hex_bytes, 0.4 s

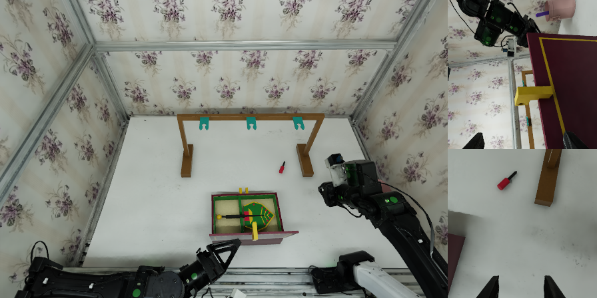R 334 711 387, -13 78 61, 98 0 21, 38. L 22 628 176, 81 3 59, -10 99 8, 66. Camera 891, 0 79 61, 100 0 0

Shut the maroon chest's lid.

8097F98008088068049A187188D8198168608E3506
